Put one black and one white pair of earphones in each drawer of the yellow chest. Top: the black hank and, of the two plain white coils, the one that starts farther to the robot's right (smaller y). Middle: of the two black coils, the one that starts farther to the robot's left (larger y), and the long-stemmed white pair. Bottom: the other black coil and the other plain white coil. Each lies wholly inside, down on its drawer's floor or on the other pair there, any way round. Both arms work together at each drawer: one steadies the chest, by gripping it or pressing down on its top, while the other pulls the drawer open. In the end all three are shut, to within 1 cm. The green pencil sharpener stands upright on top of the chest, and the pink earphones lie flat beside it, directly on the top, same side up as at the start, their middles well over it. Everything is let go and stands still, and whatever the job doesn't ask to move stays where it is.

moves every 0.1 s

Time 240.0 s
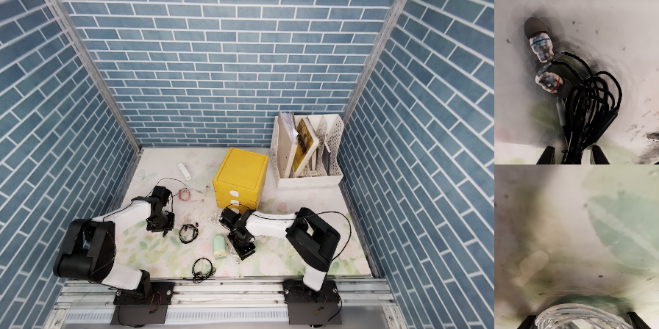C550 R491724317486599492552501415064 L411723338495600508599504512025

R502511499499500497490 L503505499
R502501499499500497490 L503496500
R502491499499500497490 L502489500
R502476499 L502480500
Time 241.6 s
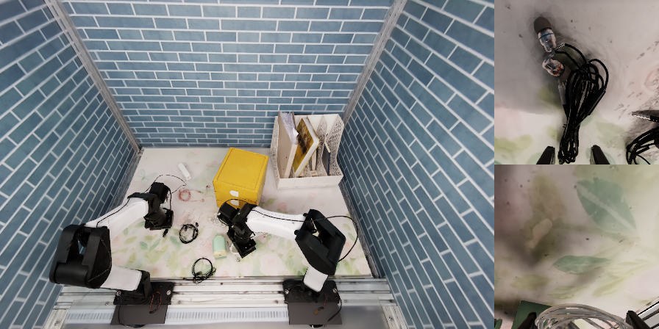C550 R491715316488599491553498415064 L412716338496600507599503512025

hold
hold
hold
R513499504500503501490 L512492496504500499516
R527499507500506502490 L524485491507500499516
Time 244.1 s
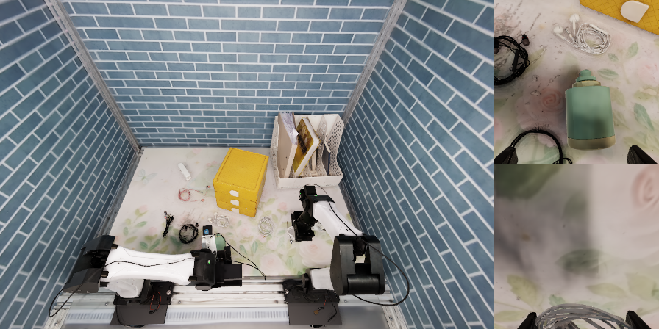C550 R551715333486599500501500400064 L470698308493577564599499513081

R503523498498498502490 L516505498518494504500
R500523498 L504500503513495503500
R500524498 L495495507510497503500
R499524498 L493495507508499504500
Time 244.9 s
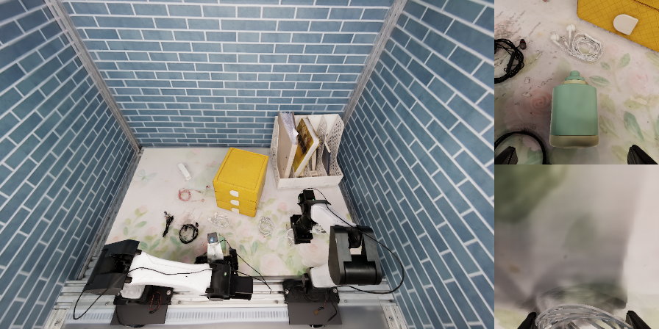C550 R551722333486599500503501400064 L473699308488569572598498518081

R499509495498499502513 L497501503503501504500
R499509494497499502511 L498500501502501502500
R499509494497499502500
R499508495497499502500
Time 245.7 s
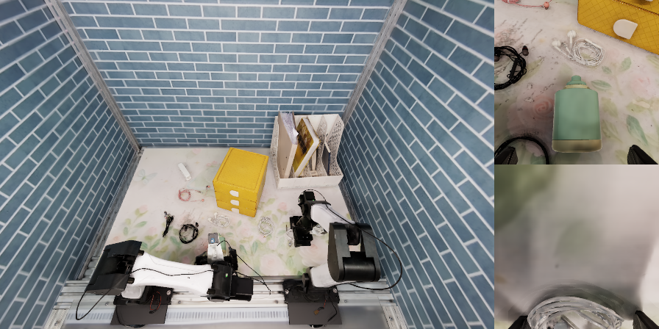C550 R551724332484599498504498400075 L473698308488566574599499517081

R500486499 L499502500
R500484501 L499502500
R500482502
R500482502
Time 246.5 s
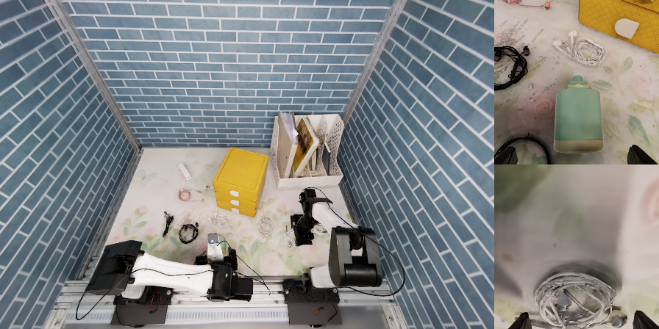C550 R551719332484599497504497400075 L473699308487566574599500517081

R500490502
R500491502
R500491503
R500491503
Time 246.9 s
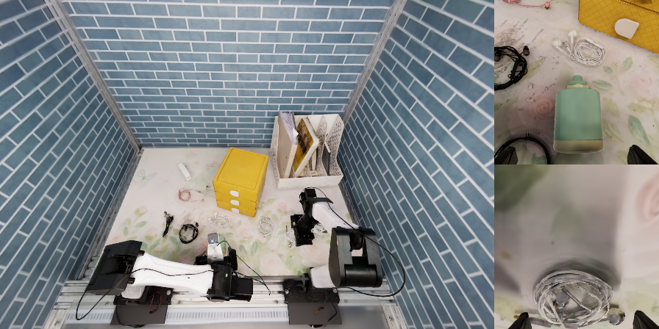C550 R551719331484599496504497400075 L473699308487566574599500517081

R500492503
R500495502
R500499500
hold
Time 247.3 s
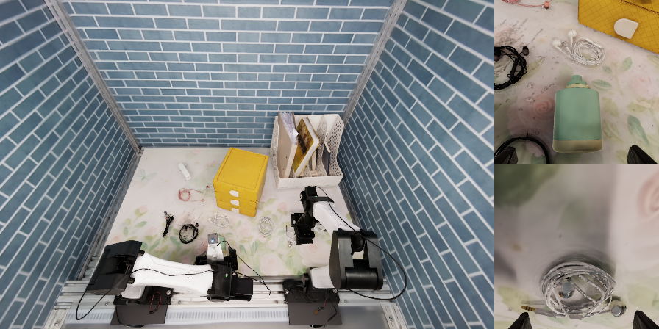C550 R551717332484599498504498400075 L473699308487566574599499517081

hold
hold
R495496499501494499492 L500506505
R490492498501487498492 L500512511
R485488498502480497486 L500517513
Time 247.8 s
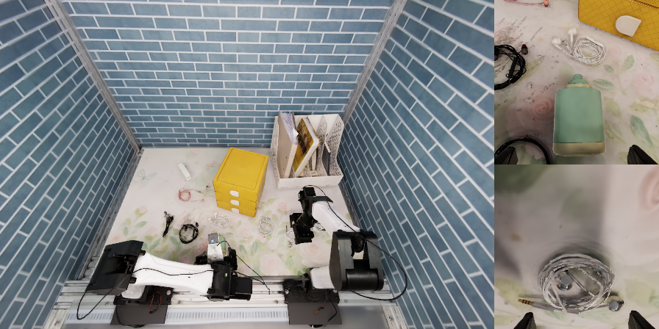C550 R549716332484599497510499401066 L472701309487567573599500517081

R485487498502476496490 L502518515500499500500
R487488496502475495485 L505520513
R489489495502475494490 L506523513
R490490495502474494486 L504523512
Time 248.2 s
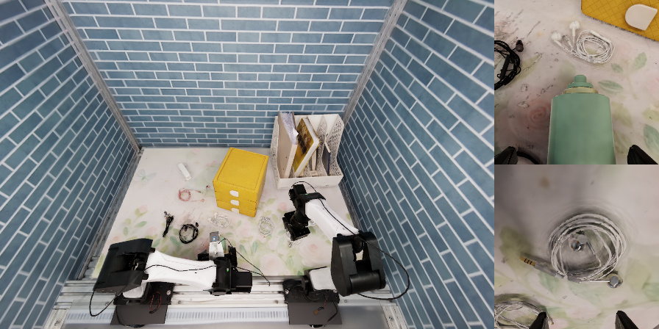C550 R544712331487599496531500405050 L472707313485567573598502518081

R490489496503474494491 L504521512
R491490497503474495489 L505515511501500497500
R491490498503474495493 L506511511501500497500
R491490498503473495500 L505506509
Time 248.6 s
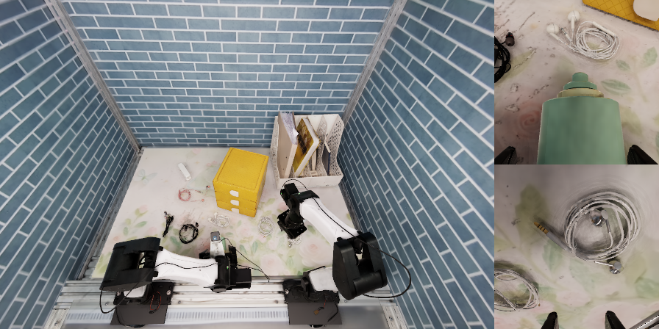C550 R539709330492600496557501418035 L472714315485567572598502518081

R490490498504473495500 L504503506
R490490498504473495500 L503501504501501499460
R491490498504473495500 L502500504501500499460
R490489500505473495500 L501500504501500500460
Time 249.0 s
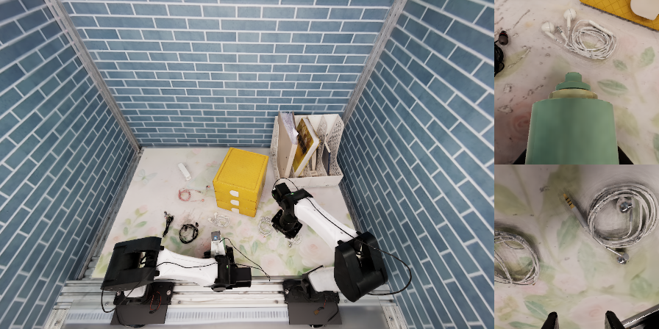C550 R535706329496600497577502436035 L472715316487568572598500518053

R490489500505473496500 L501500504501500500460
R489489500505473496500 L501500504501500500460
R489489500505473497500 L501500504501500500460
R488489500506474497500 L500490503
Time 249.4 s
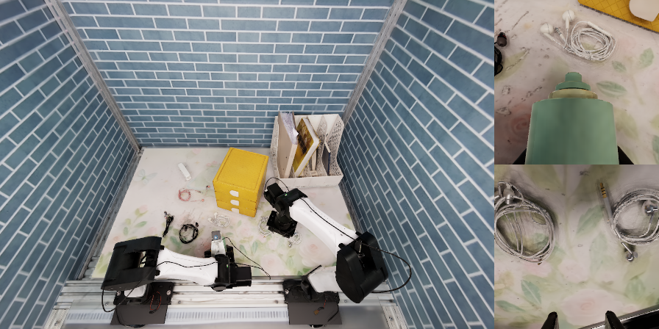C550 R531703328498600500590502456035 L473715316487567573598500517053

R490490500505477497500 L500482501
R493493501505483498500 L500480501
R497496503504489498500 L501475500
R500498503503494498500 L502472500
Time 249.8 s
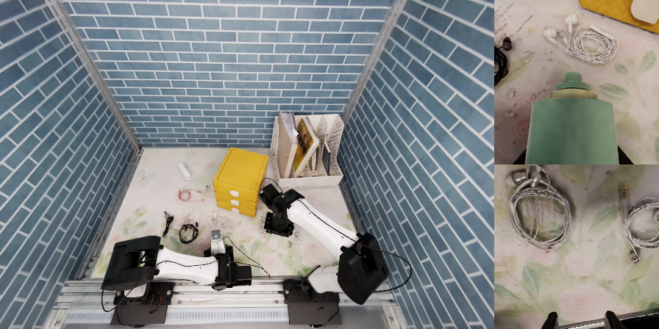C550 R528701327499600502596502474035 L472713317485567573598503518053

R500498503502496499500 L502470500
R500498503502498499500 L502472500
R499498504502498499500 L501474500
R499499504 L501476500
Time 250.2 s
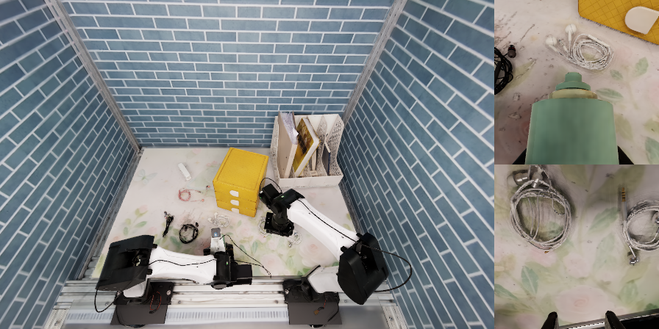C550 R528700327500600503597501475035 L472709317485567573598502518053

R499499502 L501476500
R500500501 L502475500
L502477500501500497490
L501480500501500497490
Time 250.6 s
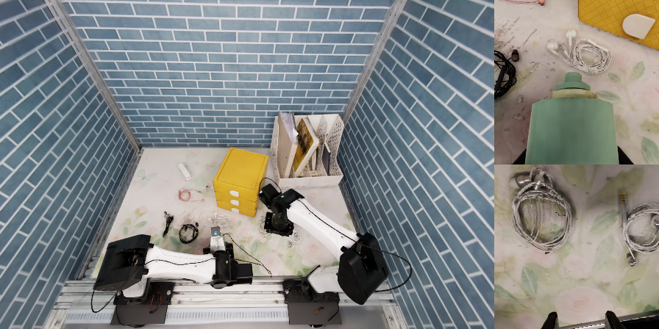C550 R528700327500600504597501477035 L472707317485567573598503518053

L501483500501500497490
L501484500501500497490
L502485500501500497490
L502485500501500497490
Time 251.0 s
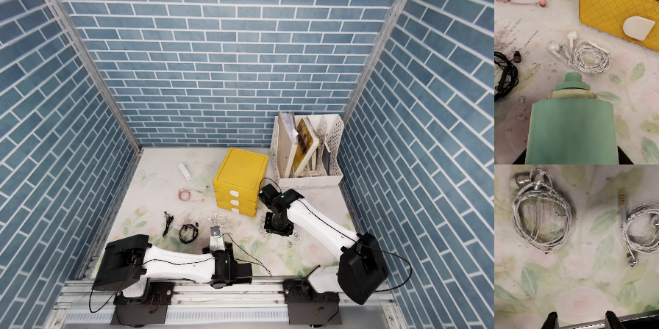C550 R528700327500600504597501477035 L472705317485567573598502518053

L502487500501500497490
L502492500
L500497500
hold
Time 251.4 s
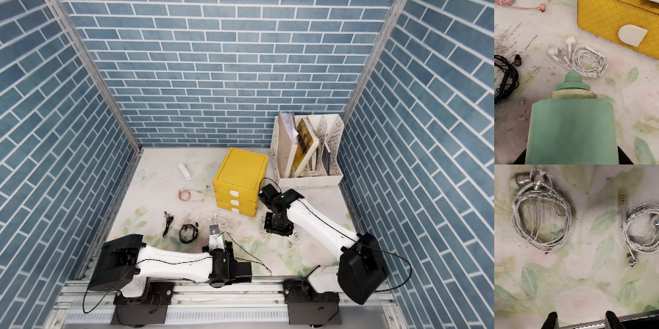C550 R528700327500600504597501477035 L472703317487567573598501518053

hold
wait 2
L498486506500502499490
L496472512500504499490
L493460517499505499490
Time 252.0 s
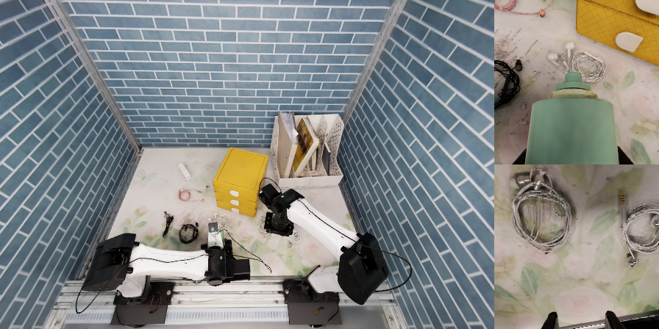C550 R528700327500600504597501477035 L472698318489568573599498516053

L494469513499505500490
L494472513499506502490
L494473514498508504490
L494466518498508503490
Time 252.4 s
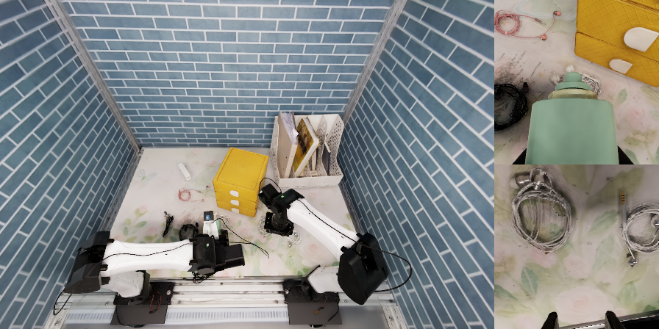C550 R528700327500600504597501477035 L469689322492567573599498513053

L497470514498507501490
L499471513498508501490
L500473515497509502490
L500468519496510502490
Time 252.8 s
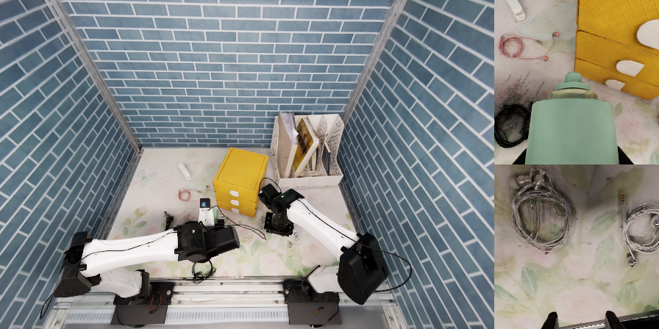C550 R528700327500600504597501477035 L467676329495567574600499508053

L502473515497509500490
R492502494500496500500 L505473516497510500490
R483504487500491500500 L507474518497511500490
R477505482500487500500 L508469525497511500490
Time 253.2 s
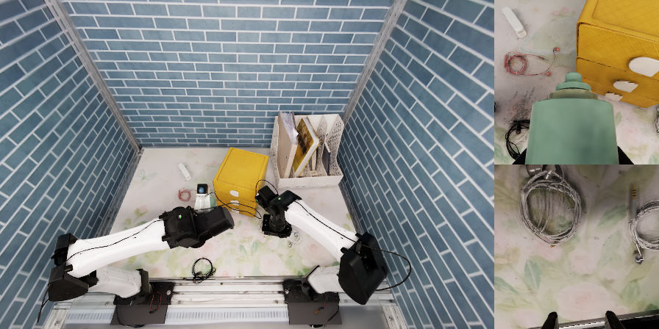C550 R525700325500600504599501484035 L465666335498568573600501502053

R483506485499491500500 L510474520498510498490
R484507488499491500500 L514477522498511499490
R481509488499490500500 L517480525498512499490
R476510485498487499500 L520476533499512499490
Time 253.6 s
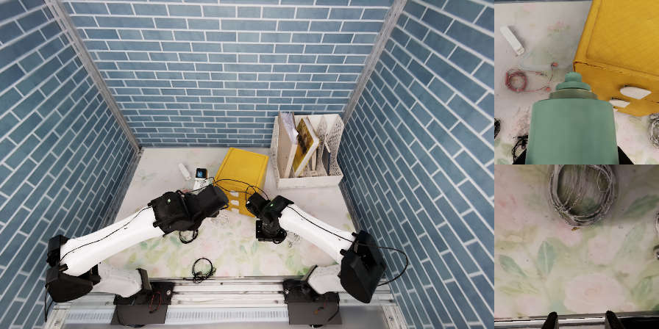C550 R519700321499600504600501495035 L464658341501569573600501497053

R481509489499490499500 L520482527499511498490
R480507494499490500500 L525486529500512498490
R476505498500489501500 L528489533500513498490
R471506499499486501500 L531486542501513497490
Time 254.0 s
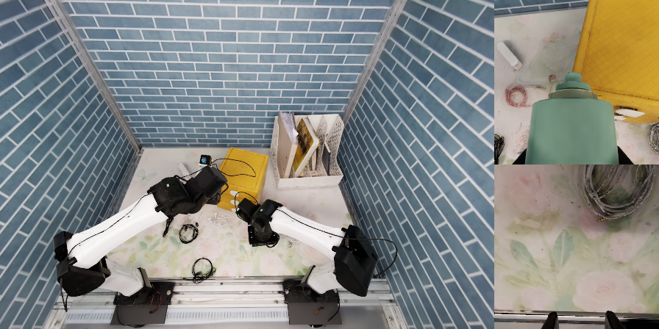C550 R513702318500600503600500507035 L465653350504570572599504491053

R476506499499488501500 L530487535502511495490
R477506502499487501500 L532489536502512494490
R475506505499486500500 L534490539503512494490
R469506507499483500500 L536489548503512493490
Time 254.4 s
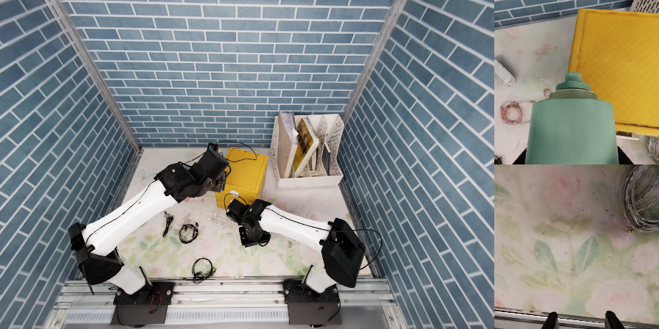C550 R504704319500600503598499521035 L470650361508571570598506483053

R475506505499486501500 L533492540504510493490
R477507508498486501500 L534493539504511493490
R475507512498485500500 L535494540504512493490
R470508515497483499500 L537492549505512492490
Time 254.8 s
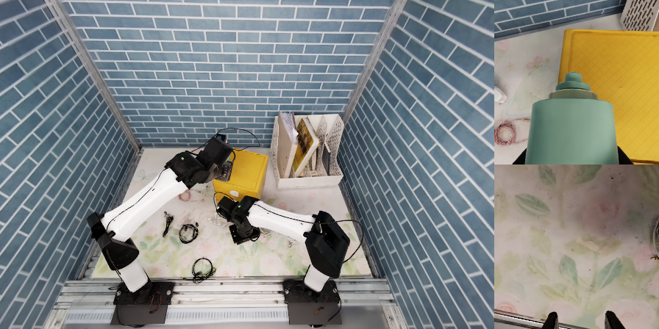C550 R496705323499600502594500534035 L475650372512571570597506477053

R478508510497486499500 L532495541505510493490
R480508511497485499500 L533497541505511493490
R478508514497484499500 L534497542505512493490
R472509519496482498500 L536497549506513492490
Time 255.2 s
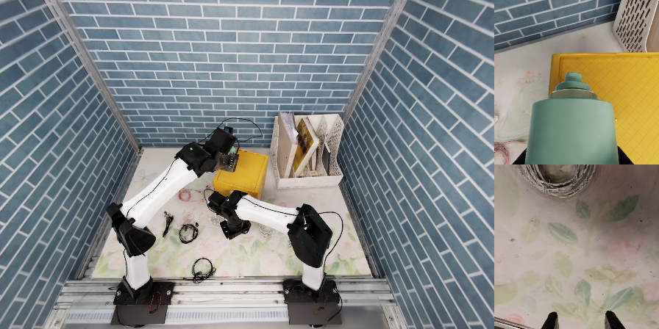C550 R487706329499600502588500547035 L480651383516570569596506472053

R482510513496486498500 L530498540505511492490
R483510514495484497500 L528502533504513493490
R483510516495482496500 L528501530504515492490
R481510519495483497500 L527498528505514492490
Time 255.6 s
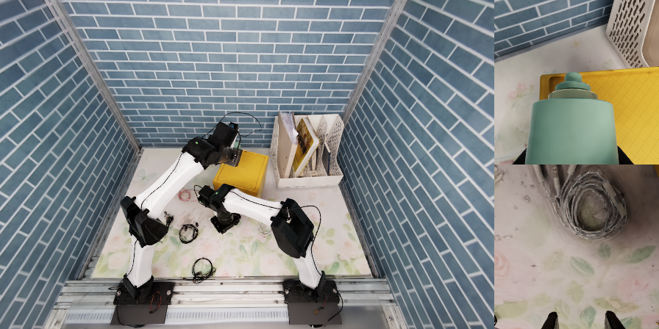C550 R478708335499600501580501560035 L483654391522571567593505464053

R482513519495480495500 L524504523505511492490
R485514517493476493500 L522509517505509492490
R488513514493475493500 L521509514506507492490
R496515509493474493500 L518505512506506491490
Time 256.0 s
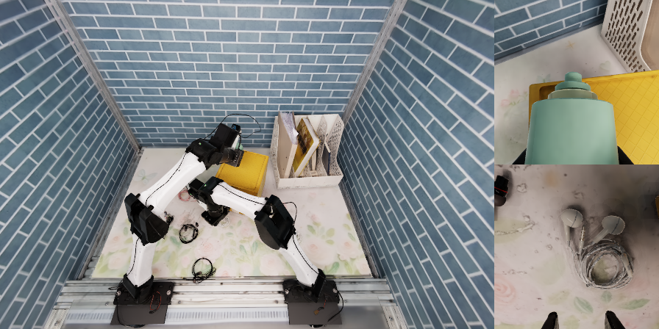C550 R469710343500600499565500576035 L485659394525570567592505461053

R507512500494482493500 L515500509505505492490
R509508498495488494500 L514500508504505493490
R509507497496494495500 L513499507503505494522
R507507499497497496500 L512499506502505495522
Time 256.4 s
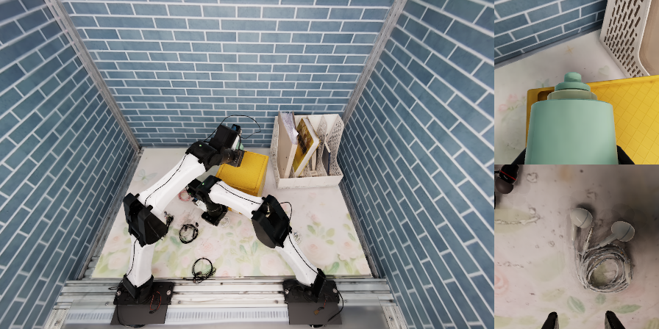C550 R469710343503600497556501583035 L486659395526569568592504461064

R507509499497498496500 L512499505502505495519
R507509499497499496500 L512499505502505495500
R506508500498500497500 L511499506502504495500
R504504500 L508497506502503496500
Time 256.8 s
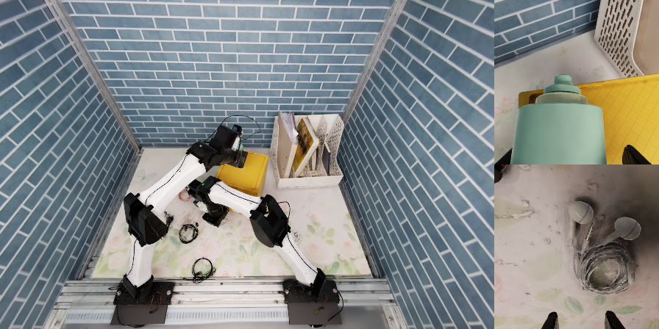C550 R471712343507600495555501584035 L487660395529568567591502458074

L505497505502502497500
L503499504
L499490495
L494481487
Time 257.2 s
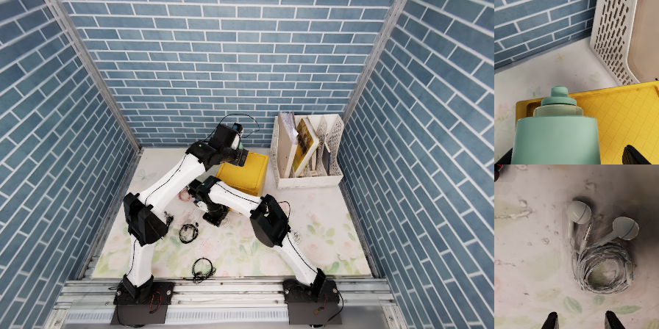C550 R471713343507600495555501583035 L488658396532566568590500457074

L490470480
L487458474
L484448470502499499496
L482445468502498499500
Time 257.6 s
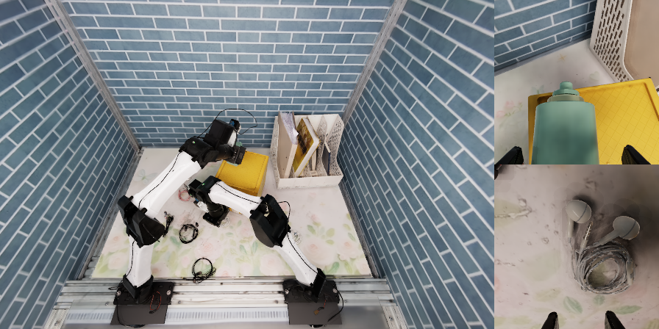C550 R471713343507600495555501583035 L485649392533565568590500457072

L482454470
L479459477503497499488
L475467482503496499488
L473468487504495499493
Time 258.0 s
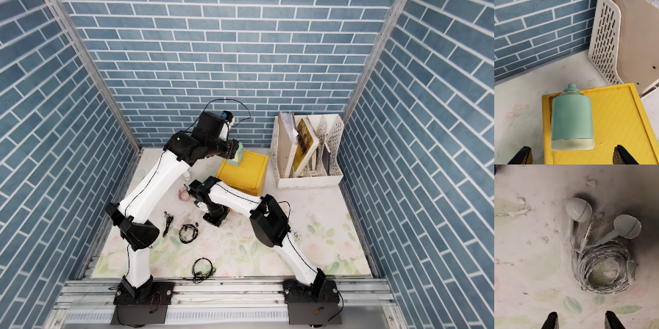C550 R471713343507600494555501583035 L482636387535561571590499457059

L476471490505495499500
L476476494504495499500
L478479496504495500500
L480481496504496500500
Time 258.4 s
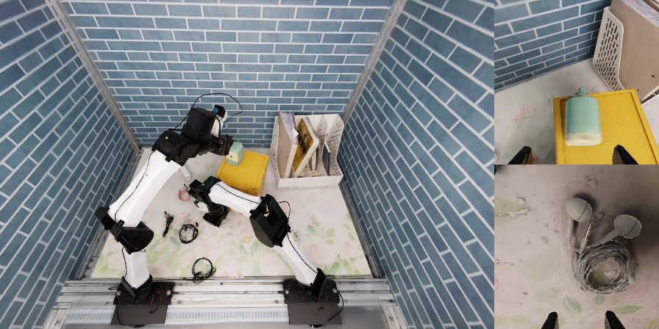C550 R471713342507600494555501583035 L477630386534557574591499459059

L483482496504496500500
L484483496504496500500
L485483496504496500500
L486484497504497500500
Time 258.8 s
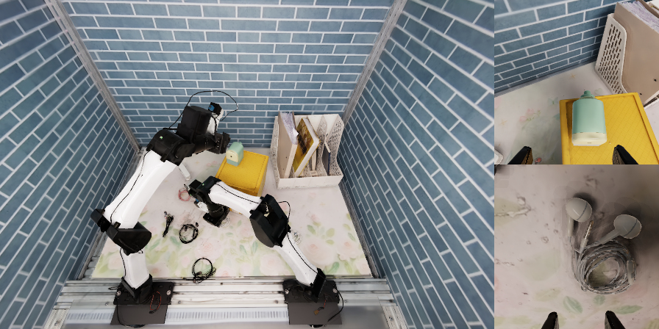C550 R471713342507600494555501583035 L475628386534556576592499460059

L486484497504497500500
L486484497504497500500
L489486497504497500500
L491487496503497500500
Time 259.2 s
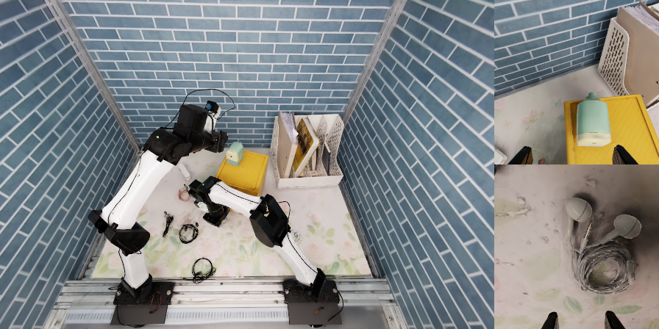C550 R471713342507600494555501583035 L473626386533554577592499461059

L492489497503497500500
L493491497502498500500
L493491497502498500500
L493491497502498500500
L493491497502498500500
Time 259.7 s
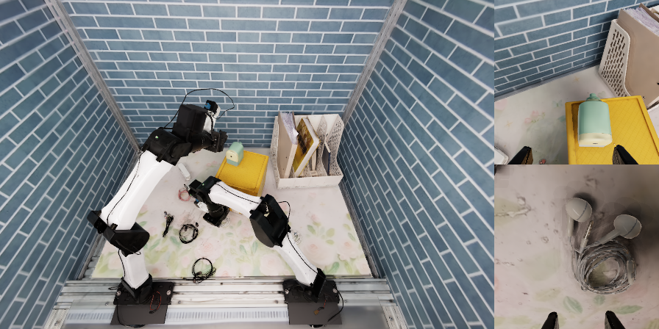C550 R471713342507600494555501583035 L472625386532553578592500462059

L494492497
L496495498
L498499499
hold
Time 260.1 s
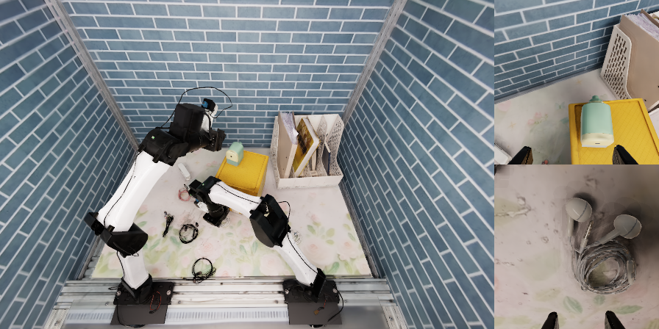C550 R471713343507600494555501583035 L471623385532552579593500463059

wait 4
R499508501500499500500
R498517502
R498524502499498499500
R497527502
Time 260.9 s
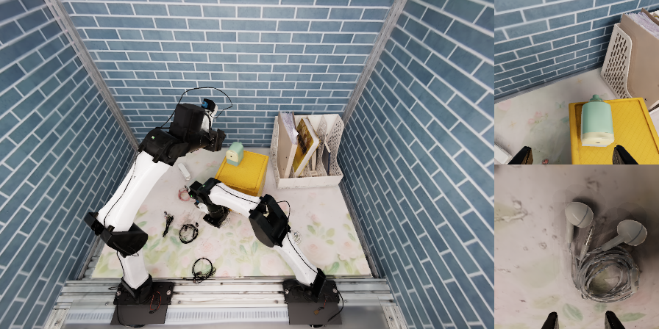C550 R471715343507600495555501583035 L471623385531552579593500463059

R497528502
R499531501497498497500
R500531500497498497500
R501530499497498497500
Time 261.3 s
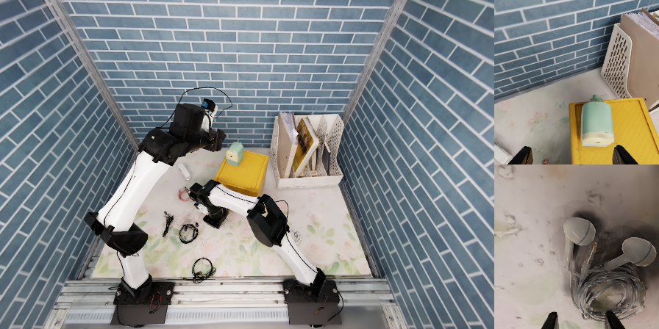C550 R470719343506600495555501584035 L471623385531552579593500463059

R502527499497498497500
R502525499497498497500
R502524499497499497500
R503525498497499497500
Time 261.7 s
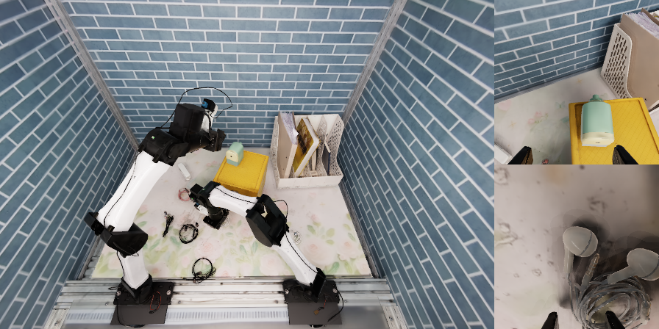C550 R470721344506600496555501584035 L471623385531552579593500463059

R504523497497499497466
R503522498497499497466
R502519498497499497487
R503519498497499497489
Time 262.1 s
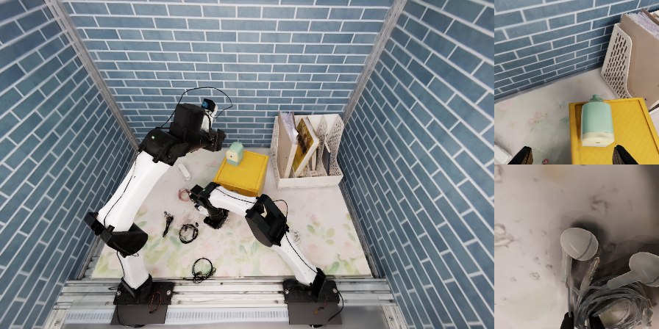C550 R470722343506600495555501584012 L471623385531552579593500463059

R504519498497499497490
R504519498497499497490
R504508497497499497490
R504498497497499497490
R504483497497499497490
R503469498497499497490
R503471498498499498490
R504481497
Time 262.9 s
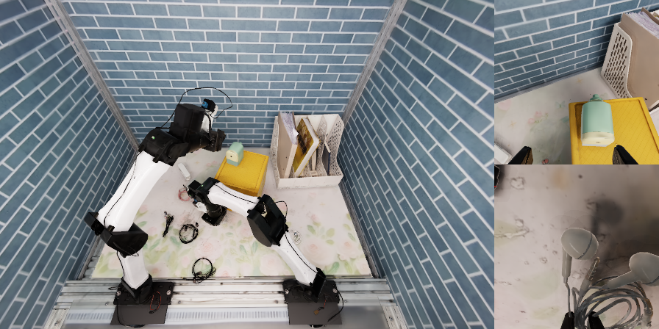C550 R469716344505600496555501584012 L471623385531552579593500463059

R508494495497499497490
R506495496498499498490
R504495498
R502496498
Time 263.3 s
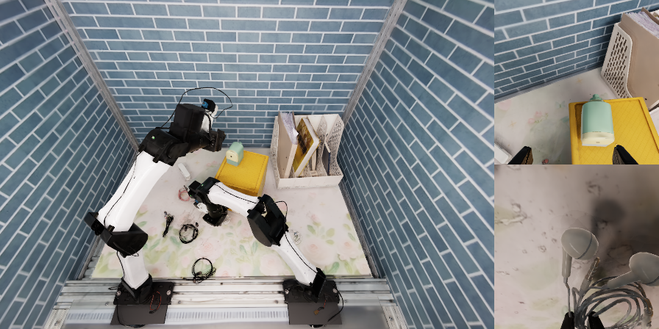C550 R471716343509599493554501584012 L471623385531552579593500463059

R500496499
R499496500
R498496501
R498496501
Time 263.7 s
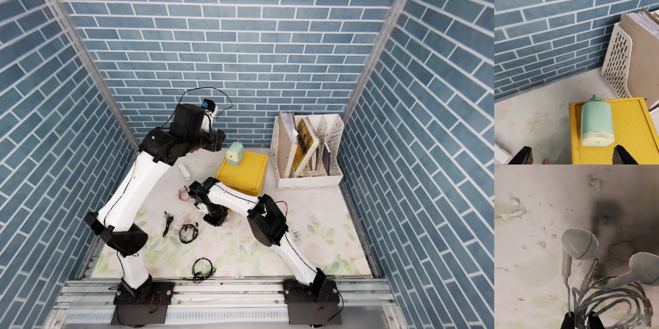C550 R471716343509599493554501584012 L471623385531552579593500463059

R498497502
R498497501
R498497501
R498497501
R499498501
R499498501
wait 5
R512498492500497500490
R525497484500495499490
